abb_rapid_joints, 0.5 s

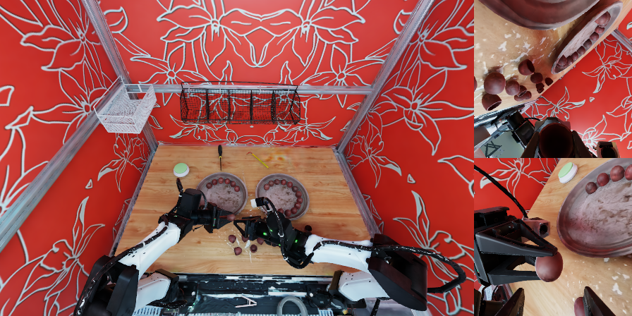R joints 56 82 32 30 -4 44, 220 45 136, 46 81 -36, 48 -57 -66, 51. L joints -18 70 33 -6 47 -98, 241 91 129, 23 -85 -47, 75 -15 65, 29. Camera -92 60 861, 66 0 -75, 1 -100 1
T_ROB_R: MoveAbsJ [56.3,82.4,32.1,30.0,-3.7,43.8], vmax, fine, tool0;
T_ROB_R: g_MoveTo 50.9;
T_ROB_L: MoveAbsJ [-17.7,70.3,32.9,-6.5,46.8,-97.9], vmax, fine, tool0;
T_ROB_L: g_MoveTo 29.2;

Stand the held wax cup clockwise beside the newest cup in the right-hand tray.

T_ROB_R: MoveAbsJ [56.3,82.6,31.9,32.2,-3.8,43.8], vmax, fine, tool0;
T_ROB_R: g_MoveTo 52.3;
T_ROB_L: MoveAbsJ [-17.6,70.2,32.6,-5.7,47.1,-97.9], vmax, fine, tool0;
T_ROB_L: g_MoveTo 23.2;
